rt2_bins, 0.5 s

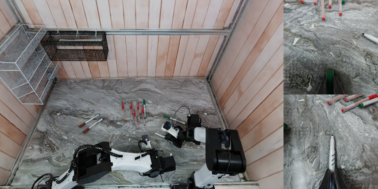R 272 -213 13, 29 66 -70, 91 -41 -1, 10. L 198 -87 13, 71 14 -69, 18 -98 -1, 12. Camera -129 -61 878, 64 -1 -77, -2 -100 0

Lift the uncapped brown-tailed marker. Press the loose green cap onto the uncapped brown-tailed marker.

0 129 128 129 129 126 128 255 128 128 154 130 127 127 255
